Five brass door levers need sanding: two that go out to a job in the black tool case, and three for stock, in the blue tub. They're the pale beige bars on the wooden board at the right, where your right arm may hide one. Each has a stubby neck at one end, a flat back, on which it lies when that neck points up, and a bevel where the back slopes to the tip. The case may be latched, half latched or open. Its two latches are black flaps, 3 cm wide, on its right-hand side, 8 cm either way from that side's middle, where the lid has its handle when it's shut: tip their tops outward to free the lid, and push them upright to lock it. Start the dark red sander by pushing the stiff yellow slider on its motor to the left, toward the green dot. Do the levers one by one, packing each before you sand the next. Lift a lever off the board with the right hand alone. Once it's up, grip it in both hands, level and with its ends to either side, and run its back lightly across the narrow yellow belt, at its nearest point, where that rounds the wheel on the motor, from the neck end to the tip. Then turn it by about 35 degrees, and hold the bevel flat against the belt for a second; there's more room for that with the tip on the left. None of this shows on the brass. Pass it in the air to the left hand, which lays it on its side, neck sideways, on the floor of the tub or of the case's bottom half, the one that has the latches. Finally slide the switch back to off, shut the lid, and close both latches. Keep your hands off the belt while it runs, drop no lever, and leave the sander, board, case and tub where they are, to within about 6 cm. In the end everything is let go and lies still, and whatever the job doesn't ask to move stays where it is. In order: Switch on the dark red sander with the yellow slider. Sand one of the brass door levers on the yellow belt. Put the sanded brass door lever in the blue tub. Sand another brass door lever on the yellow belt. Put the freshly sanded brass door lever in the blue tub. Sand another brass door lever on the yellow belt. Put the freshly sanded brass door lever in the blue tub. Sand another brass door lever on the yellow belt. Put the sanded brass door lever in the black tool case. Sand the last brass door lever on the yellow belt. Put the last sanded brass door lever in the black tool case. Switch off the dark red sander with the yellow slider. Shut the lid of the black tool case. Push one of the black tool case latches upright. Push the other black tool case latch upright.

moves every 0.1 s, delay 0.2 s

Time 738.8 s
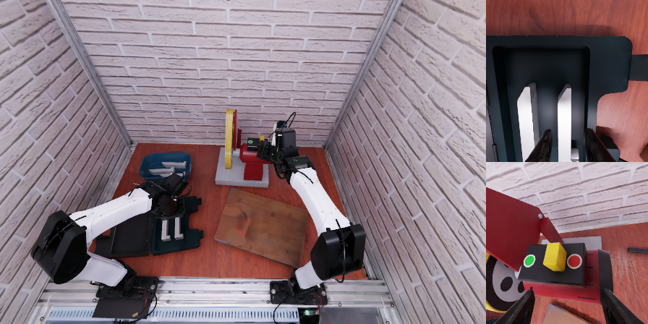C550 R535651396475554580595530510063 L440703350498596526598497518035

R485522465492494510500 L480476489
R483516466494494512500 L476483490502501503500
R482514465495494513500 L470491489503502503500
R480519459494493514500 L460495487504501504500
R483512467495494511500 L469499488502502504500
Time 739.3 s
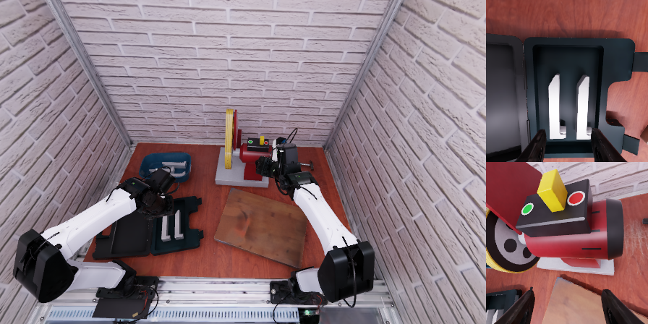C550 R532662383465559572591540512063 L431693346496596528598498520044

R483512468495494512500 L470500489502503505500
R483514466495494512500 L468501489502504505500
R482522459493493513500 L460501487503502504500
R484515467494494511500 L471499490502503503500
R484512470494494511500 L473500490502505503500
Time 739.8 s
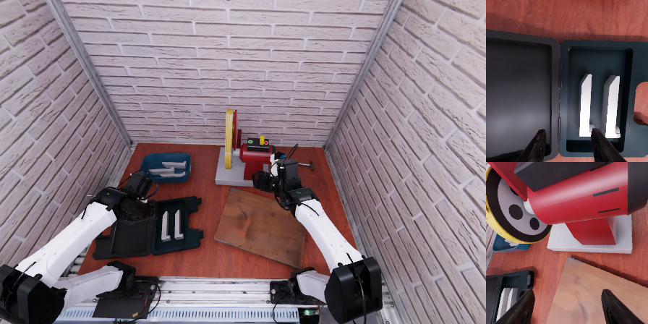C550 R528669372455559567586549514063 L419691341494594532598499521044

R484512470495494512500 L471501490502506503500
R484518464493493512500 L463501487503505503500
R487512471494495510500 L477500492502506502500
R488507478496496509500 L479500492502508502500
R489504482497496508500 L476501492502508501500
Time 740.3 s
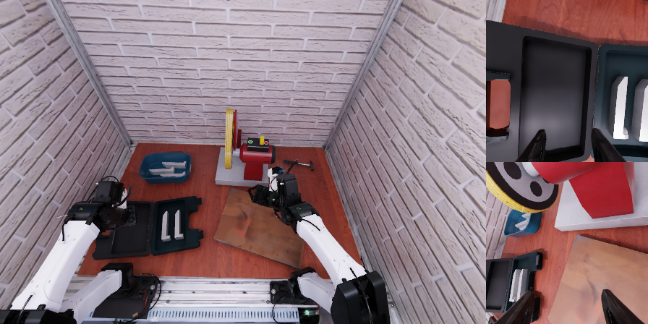C550 R523678361445558560579559516063 L403690336489592538597501525044

R490507479496496507500 L465501489503506501500
R491505482496497506500 L478500494503508501500
R493502487497497504500 L481500496504511501500
R494500490497498503500 L480501498504511501500
R495500491497498503500 L473501496505508501500
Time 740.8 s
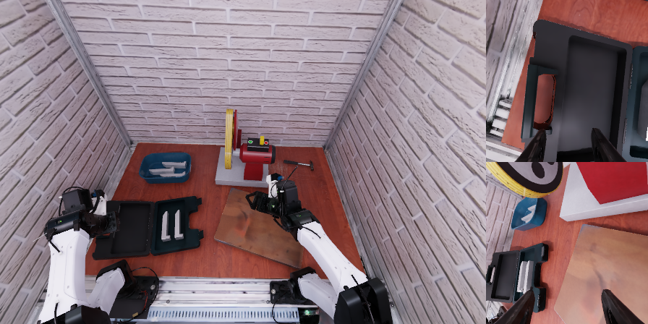C550 R521681356439555556574565517063 L388689330485590541596504527044

R496501492497499503500 L478503501505509501500
R496501492497499503500 L484506506505510501500
R497501492498499502500 L487508509504509500500
R498501494 L488506509505508501500
R499502496 L492503509505506501500
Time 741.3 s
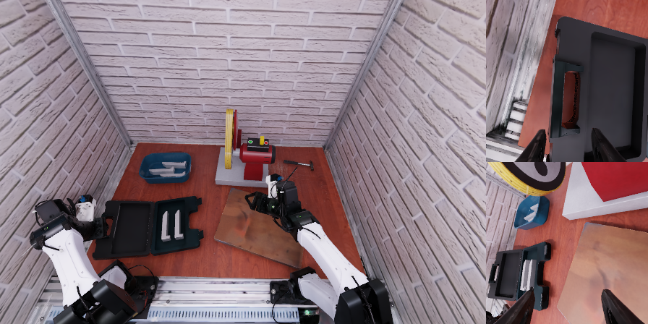C550 R520681355437554555573567517063 L378690327485589544597504524044

R500503498 L494503509504505501500
R501504498 L494504509504504500500
R501503499 L492505509503503500500
R501502499 L492506508503502500500
L493507508503503500500
